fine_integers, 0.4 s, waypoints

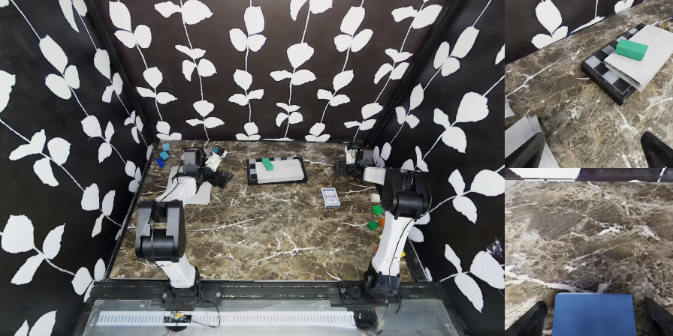R 549 -366 21, 71 0 -71, 1 -100 1, 92. L 438 217 140, 62 -52 -59, -64 -77 1, 92. Camera -134 115 885, 62 -2 -79, -2 -100 2
54936,-36613,2051,29008,166,12030,9171,43832,21661,14003,23972,-8650,12175,9222

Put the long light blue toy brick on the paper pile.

54968,-36617,2043,29009,163,12030,4920,43820,21660,13993,23972,-8650,12172,9262
